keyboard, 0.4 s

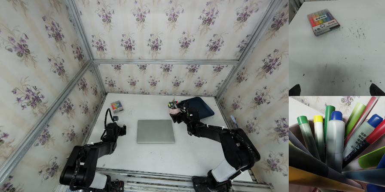R 218 729 540, -41 39 82, 86 -15 49, 86. L -224 786 460, -3 51 86, 100 7 0, 95. Camera 862, -2 71 70, 100 3 0

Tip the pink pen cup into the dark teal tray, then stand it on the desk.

R> d52 r2 w16 k4 e1 l9 x6
